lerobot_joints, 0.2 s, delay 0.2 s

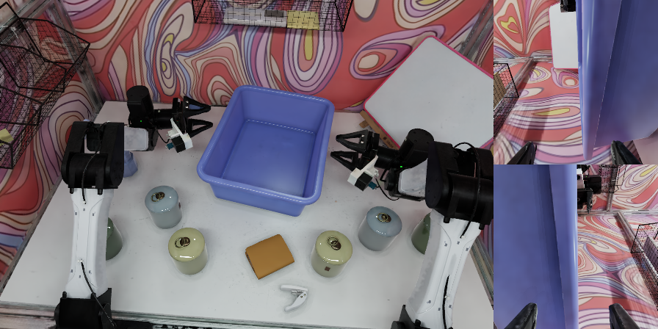R joints -9 131 66 68 -84 -85, 461 -211 124, 27 96 0, 2 -1 100, 56. L joints 1 143 97 49 84 91, 540 150 137, 14 -99 0, 5 0 -100, 57. Camera -123 -3 736, 64 4 -77, 6 -100 0
{"right_j1.pos": -9.2, "right_j2.pos": 130.5, "right_j3.pos": 65.7, "right_j4.pos": 68.0, "right_j5.pos": -84.4, "right_j6.pos": -85.2, "right_grip.pos": 60, "left_j1.pos": 1.1, "left_j2.pos": 143.2, "left_j3.pos": 96.6, "left_j4.pos": 48.9, "left_j5.pos": 83.6, "left_j6.pos": 91.0, "left_grip.pos": 61}

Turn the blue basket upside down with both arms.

{"right_j1.pos": -9.2, "right_j2.pos": 130.5, "right_j3.pos": 65.7, "right_j4.pos": 68.0, "right_j5.pos": -84.4, "right_j6.pos": -85.2, "right_grip.pos": 60, "left_j1.pos": 0.2, "left_j2.pos": 144.1, "left_j3.pos": 97.1, "left_j4.pos": 43.1, "left_j5.pos": 84.1, "left_j6.pos": 92.8, "left_grip.pos": 60}
